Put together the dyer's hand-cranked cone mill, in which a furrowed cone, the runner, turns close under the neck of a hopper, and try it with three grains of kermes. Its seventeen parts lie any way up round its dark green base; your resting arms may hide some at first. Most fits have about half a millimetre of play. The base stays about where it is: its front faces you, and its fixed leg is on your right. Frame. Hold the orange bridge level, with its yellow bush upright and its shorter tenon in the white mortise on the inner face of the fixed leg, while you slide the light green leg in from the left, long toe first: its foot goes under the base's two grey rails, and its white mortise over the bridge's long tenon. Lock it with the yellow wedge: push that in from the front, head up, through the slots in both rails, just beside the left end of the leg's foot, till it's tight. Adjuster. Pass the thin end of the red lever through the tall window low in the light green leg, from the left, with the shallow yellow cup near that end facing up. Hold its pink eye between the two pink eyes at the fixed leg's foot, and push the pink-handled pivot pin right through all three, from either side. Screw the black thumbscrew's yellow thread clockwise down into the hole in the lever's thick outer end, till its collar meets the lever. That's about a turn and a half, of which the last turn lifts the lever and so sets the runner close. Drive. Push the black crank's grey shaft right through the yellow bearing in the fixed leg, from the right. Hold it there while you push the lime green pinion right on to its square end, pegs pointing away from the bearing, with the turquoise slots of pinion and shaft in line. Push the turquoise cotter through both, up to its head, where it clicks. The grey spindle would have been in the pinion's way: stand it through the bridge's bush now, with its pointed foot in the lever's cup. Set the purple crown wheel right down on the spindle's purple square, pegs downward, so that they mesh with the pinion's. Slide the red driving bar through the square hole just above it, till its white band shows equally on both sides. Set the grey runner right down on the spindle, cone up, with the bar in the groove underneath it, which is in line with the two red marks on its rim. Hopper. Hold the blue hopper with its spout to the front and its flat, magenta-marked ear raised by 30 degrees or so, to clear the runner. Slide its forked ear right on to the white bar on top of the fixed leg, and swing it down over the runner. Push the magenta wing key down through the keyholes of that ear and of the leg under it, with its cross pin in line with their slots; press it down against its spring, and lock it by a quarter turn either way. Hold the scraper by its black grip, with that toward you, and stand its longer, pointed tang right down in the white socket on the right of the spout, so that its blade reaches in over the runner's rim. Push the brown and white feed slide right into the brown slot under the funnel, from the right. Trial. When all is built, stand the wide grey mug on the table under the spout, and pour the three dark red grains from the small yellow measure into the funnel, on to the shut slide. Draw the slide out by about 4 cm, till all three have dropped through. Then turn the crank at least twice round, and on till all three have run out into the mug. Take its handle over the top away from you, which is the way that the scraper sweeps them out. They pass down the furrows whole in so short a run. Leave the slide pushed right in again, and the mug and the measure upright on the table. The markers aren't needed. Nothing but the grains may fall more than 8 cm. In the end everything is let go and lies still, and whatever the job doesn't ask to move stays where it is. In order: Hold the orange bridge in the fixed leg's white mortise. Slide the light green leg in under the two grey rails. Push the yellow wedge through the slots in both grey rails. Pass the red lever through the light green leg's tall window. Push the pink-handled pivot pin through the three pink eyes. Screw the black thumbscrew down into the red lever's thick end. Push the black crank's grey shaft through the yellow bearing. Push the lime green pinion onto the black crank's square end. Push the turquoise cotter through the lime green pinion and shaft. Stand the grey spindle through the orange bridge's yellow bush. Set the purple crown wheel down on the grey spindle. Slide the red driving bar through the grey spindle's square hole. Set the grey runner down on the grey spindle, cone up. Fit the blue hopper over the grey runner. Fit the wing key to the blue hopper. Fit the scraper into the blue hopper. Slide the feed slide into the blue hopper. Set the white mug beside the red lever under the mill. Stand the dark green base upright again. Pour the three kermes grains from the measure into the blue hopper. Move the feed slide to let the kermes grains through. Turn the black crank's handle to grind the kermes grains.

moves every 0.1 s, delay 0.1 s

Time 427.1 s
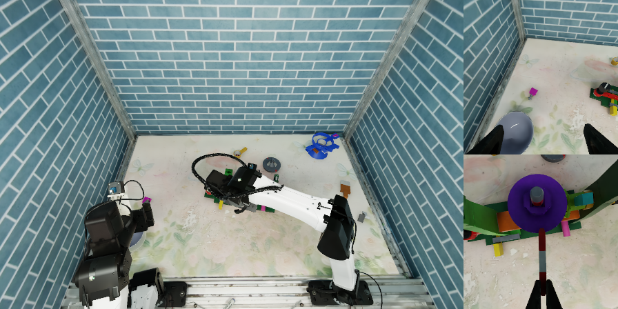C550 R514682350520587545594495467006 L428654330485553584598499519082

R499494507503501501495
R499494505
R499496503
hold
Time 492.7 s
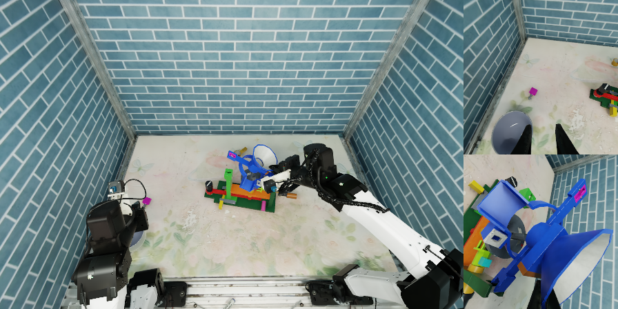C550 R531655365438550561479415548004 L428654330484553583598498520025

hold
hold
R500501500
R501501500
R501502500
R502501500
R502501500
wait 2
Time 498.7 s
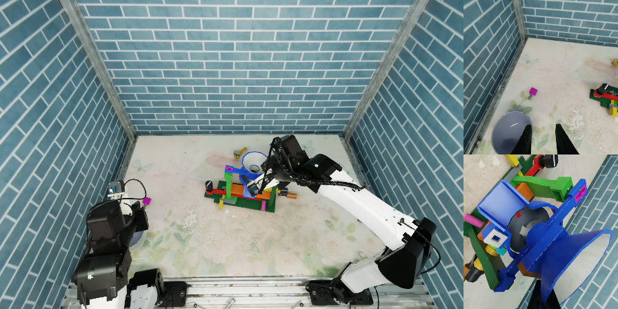C550 R526661366466576556447436555004 L428654330484553583598498520025

R500501499500500498496
R500501499499500497496
R498503500499501494496
R498504500498501492496
R498503500499501493496
R500502500499500495496
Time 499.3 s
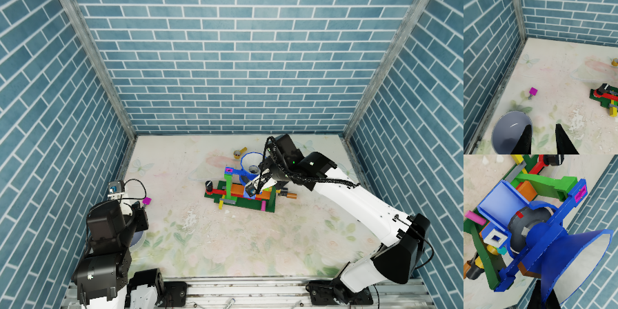C550 R526662366471578555443440556004 L428654330484553583598498520025

R501501499
hold
hold
hold
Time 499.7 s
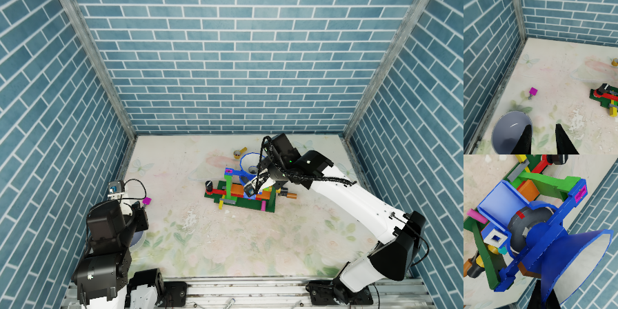C550 R525662366473579554441442556004 L428654330484553583598498520025

R501501499500500499520
R501501499500500499520
R500501500500500500515
R494498502501499503500
R493498502501499504500
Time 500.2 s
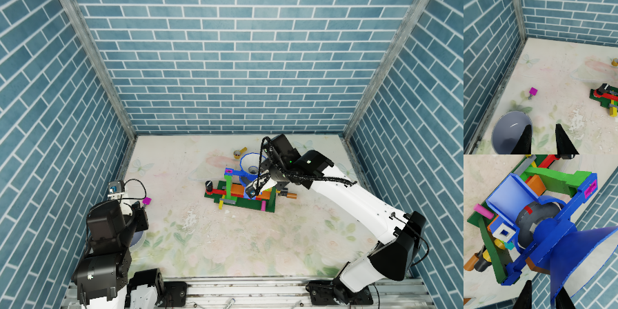C550 R527663365477581554440445557023 L428654330484553583598498520025

R493498502501499503500
R493498502501499503500
R494498503501499503500
R495498503501499503500
R495499502
R497500501
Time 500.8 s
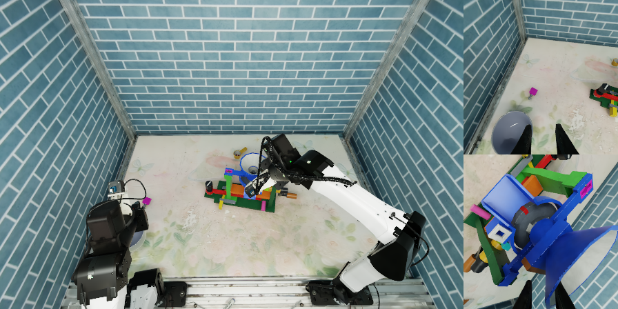C550 R527662366476580555440443557023 L428654330484553583598498520025

R498501500
hold
hold
R501502500
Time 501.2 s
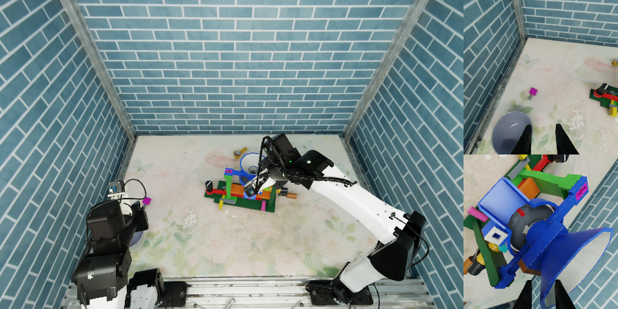C550 R526662366474579555441442556023 L428654330484553583598498520025

R501502500
R501502500
R501502500
R501502500
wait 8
R501498498 L498503505496501501529
R502494496500500501500 L496506511492501501529
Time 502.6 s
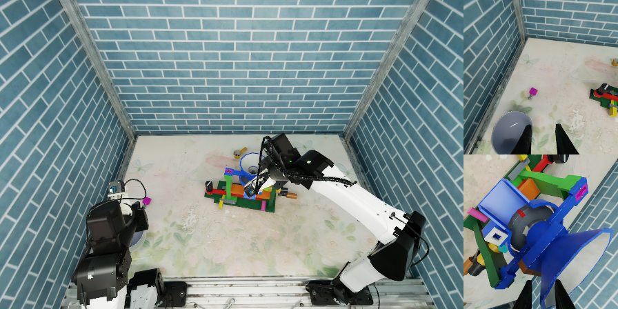C550 R526662366474579555441442556023 L428654330484553583598498520032

R504488493501501501500 L491510524482503503516
R507482489 L488513533474505505500
R512477486500503502500 L483523542466509507500
R517473485500505503500 L481534545461511507500
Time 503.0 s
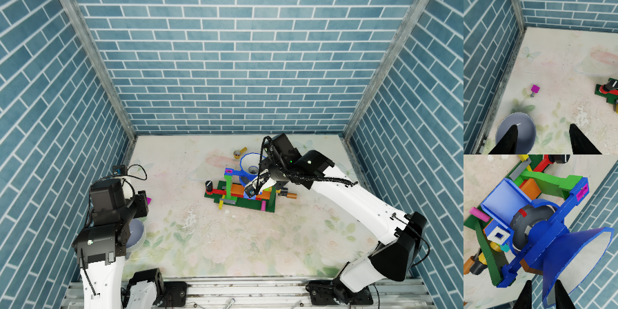C550 R526662365474580554441442556023 L426655340485567573598504517054

R525472487499511507500 L479547543458514507500
R533473489498517511500 L479554540457516506500
R544475491498525516500 L480564532458517504500
R552479493497531520500 L480565524459517502500
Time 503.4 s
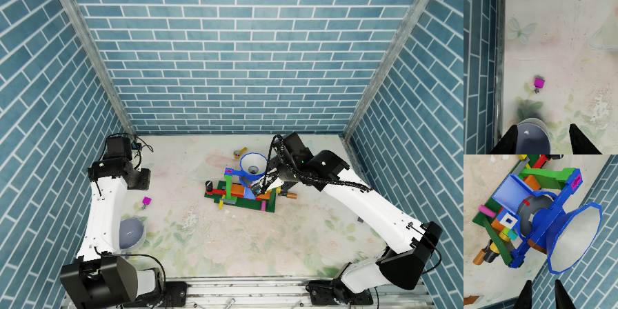C550 R533655362474578557450439561023 L419671361488591540599512500054

R557485490496536524500 L482570514460517500500
R557488489496538527500 L484573508461517498500
R555491487497539529500 L488569497464516497500
R552490486498539530500 L490562491467515496500
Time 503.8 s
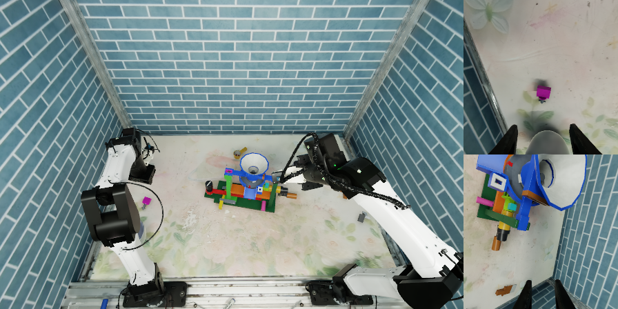C550 R552650360479574564488433573023 L414695374491599507598510481054

R548491484500539531500 L493540484474511496500
R546492483501539532500 L495521481480508497500
R543495480502539533500 L498504477486505497500
R542495480504539534500 L500497477489503498500
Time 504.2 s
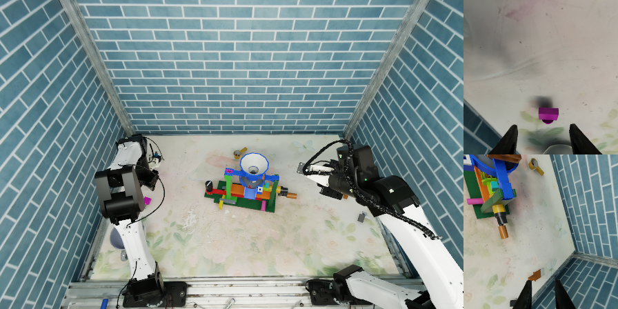C550 R570648354488569571535436568023 L411710377493599490595504469054

R538498480505538534500 L500498476489502498500
R535500480506538534500 L501498476489501498500
R532501480508537534500 L501498476489501498500
R530501480509537535500 L501499476489500498500
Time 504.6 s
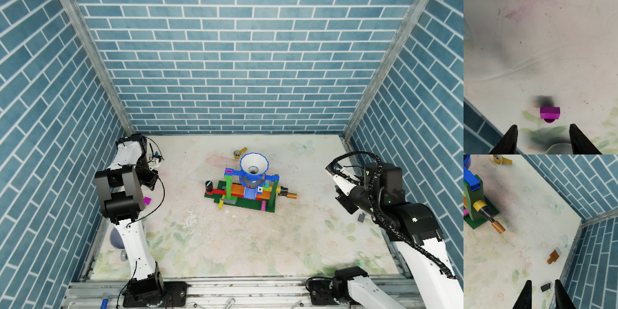C550 R585650345498564577575450544023 L411709377492599490594504467054

R528501480511536534500 L501499478490500498500
R526501480513536534500 L501499482492500498500
R522502482513532531500 L502500487494500498500
R519502485512530528500 L502500492496500499500
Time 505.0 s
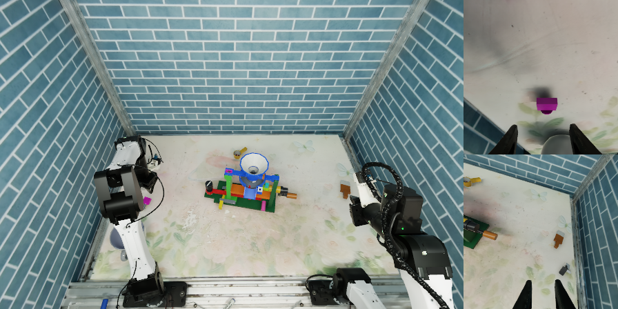C550 R595653336510557581596473507023 L411709373493598484594501467054

R513498491511522521500 L502501495
R508496495509516516500 L501501498
R507494499507511510500
R505493501505507506500
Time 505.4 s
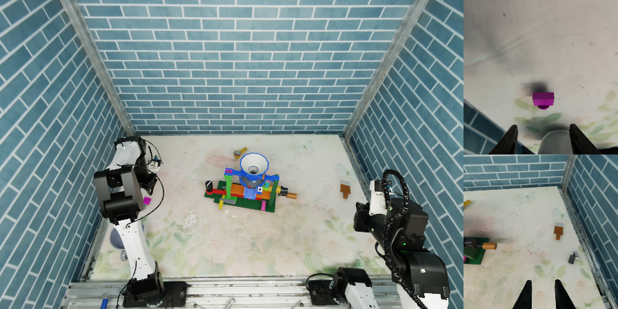C550 R599655331516554582599492485023 L411709371494598481594499467054

R504493503504504503500
R503493503504503502500
R502492503504502501500
R501492503504502501500
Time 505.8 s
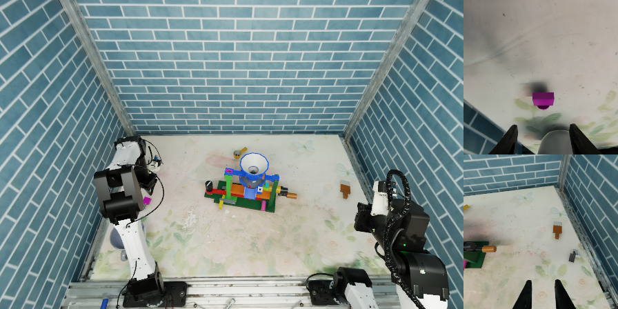C550 R600655331518554582598495482023 L411709371494598481594499467054

R501493503504501501500
R501493503503501500500
R501495502
R501496501
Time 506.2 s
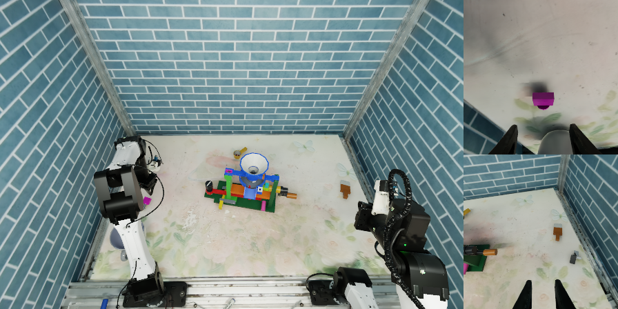C550 R600654331518553583598497480023 L411709371494598481594499467054

R501498500
hold
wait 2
L500503500
L500506500
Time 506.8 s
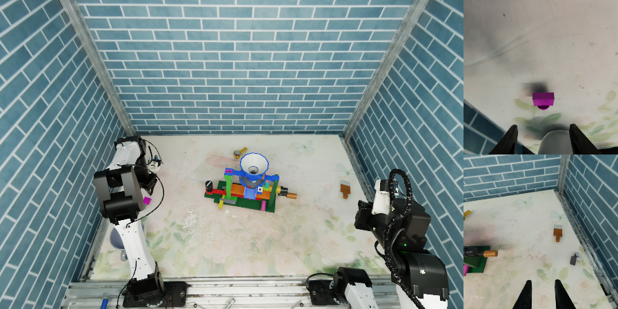C550 R600654332518552583598497480023 L411709372494598481594499467054

L499515498499499499500
L499522497498499499500
L498526497
L497527497
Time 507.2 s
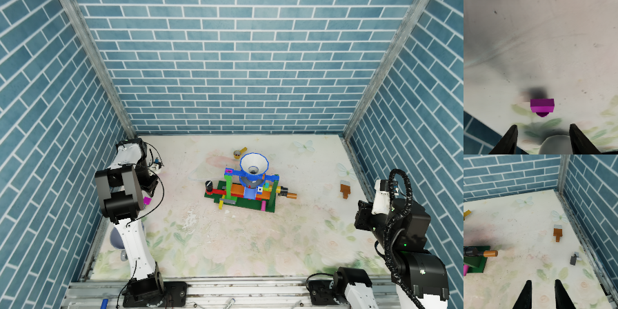C550 R600654332518552583598497480023 L411713371494598479594498467054

L496521498
L496517500
L497511502
L497507502
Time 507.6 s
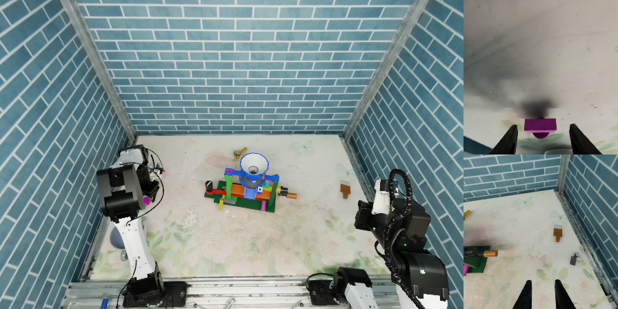C550 R600654332518552583598497480023 L411720369495597478595498468054

L498504501
L498502500
L498501499
L498501499
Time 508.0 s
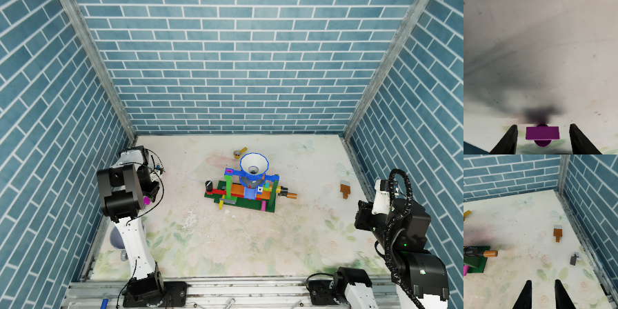C550 R600654332518552583598497480023 L411721370494598479595499468054

L499501498
hold
hold
hold
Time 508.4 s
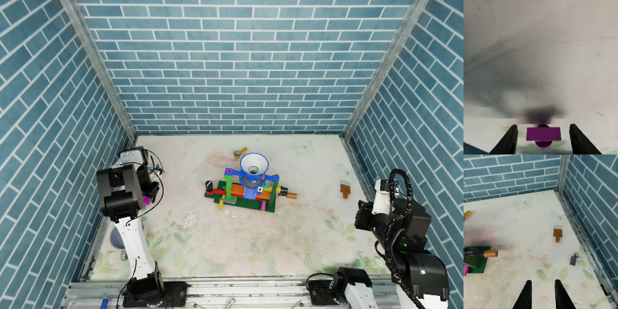C550 R600654332518552584598497480023 L410722369495598479595498468054

hold
hold
L500499501499500500462
L500499501499500500462
L500499501499500500479
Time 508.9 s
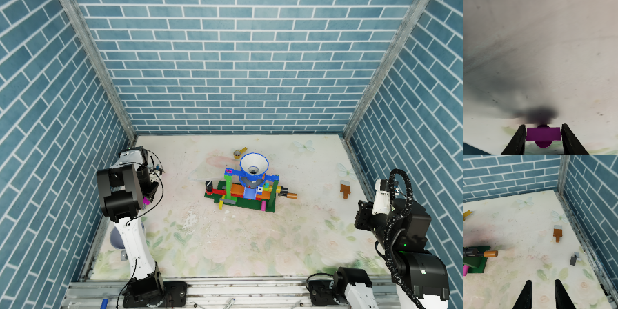C550 R600653332518552584598497480023 L410722369495598479595498468033

L500499501500500500488
L500499501500500500488
L500499501500500500488
hold
hold
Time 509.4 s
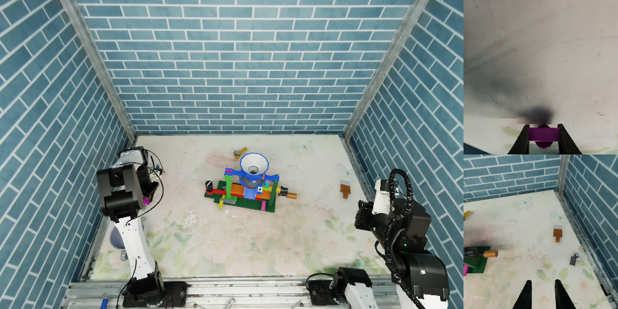C550 R600653332518552584598497480023 L410722369495598478595498468029

hold
hold
L501492502
L501484503501500500490
L504474503502501500490
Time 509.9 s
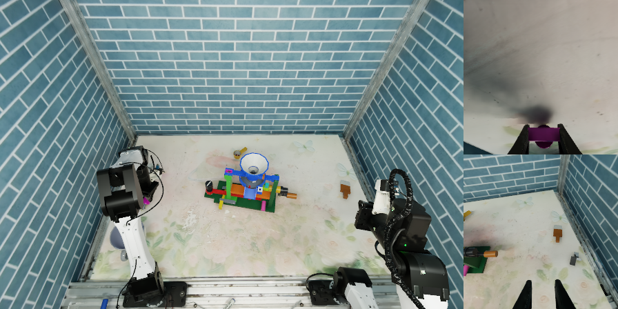C550 R600653332518552584598497480023 L410721370495598479595498468029

L507466502502501501490
L516456501505502503490
L522445503509502506490
L537434505517502509490
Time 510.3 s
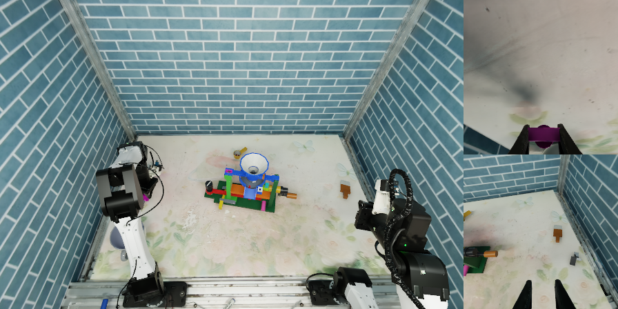C550 R600653332518552584598497480023 L411715371494598480594499467029

L545430506522501511490
L551431503526500510490
L553436503528498509490
L554442507532496506490
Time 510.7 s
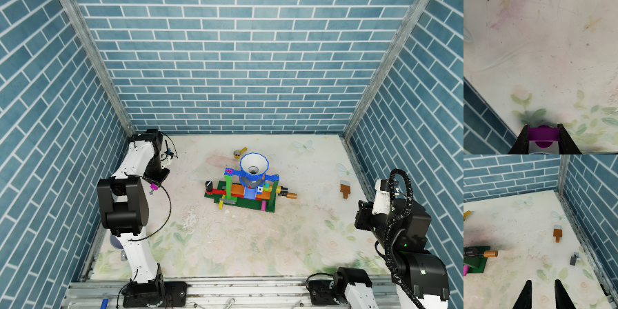C550 R600653332518552584598497480023 L427694372484599500591515461029

L555446512535495503490
L558448515537495498490
L560447519539494495490
L562446517539494490490
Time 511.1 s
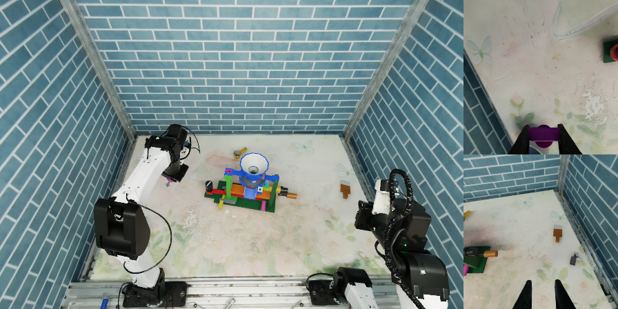C550 R600654331518552584598497480023 L447679373482594528589528464029

L562445515539494486490
L557450513536494483490
L554454514534494481490
L548462515530494480490
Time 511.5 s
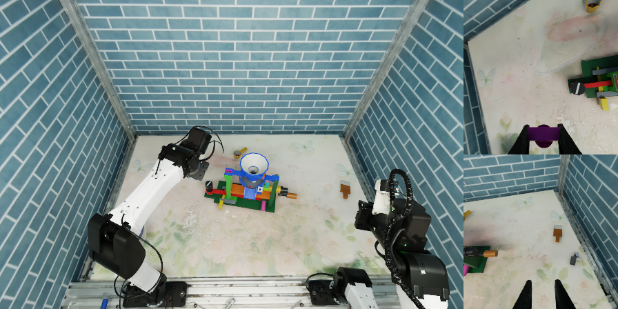C550 R600654331518552583598497480023 L467668374491584554592528471029

L544467515528495480490
L538470514525495481490
L535469512523496481490
L532467510522496481490
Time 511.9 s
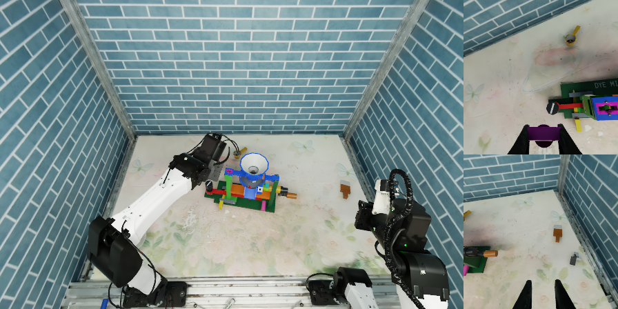C550 R600654331518552583598497480023 L480666375500574567595521476029

L531466508521497481490
L530466505520498481490
L530466504520498480490
L528467503519498480490
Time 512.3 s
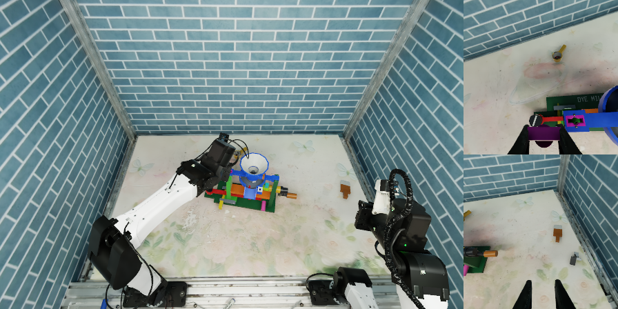C550 R600654331518552583598497480023 L489664375507568573596515477029

L526467502518498481490
L521470503516498483490
L516474503514497484490
L510478504512497487490
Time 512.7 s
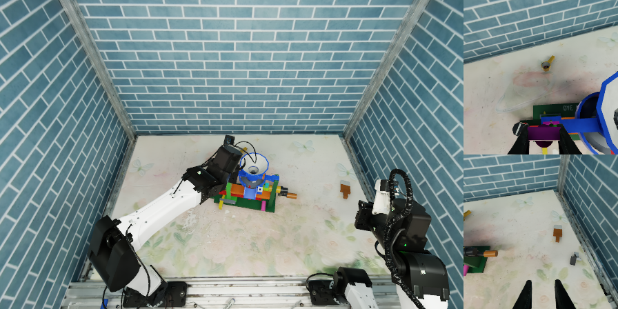C550 R600654331518552583598497480023 L497663374514560579597507477029

L506482505511497488490
L505482505510498490490
L504483505509498491490
L504479505509498491490
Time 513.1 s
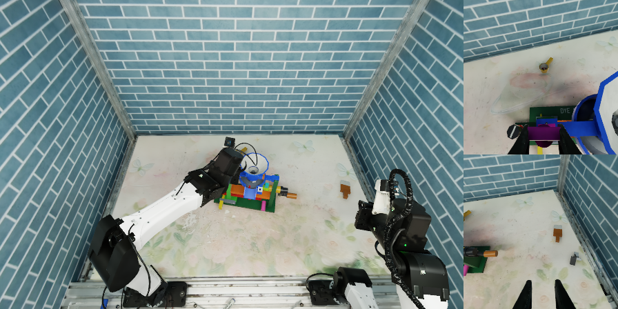C550 R600654331518552583598497480023 L498665375515559580598504478029

L504479504509498491490
L503480504509498492490
L503480504508498492490
L503480503508498492490
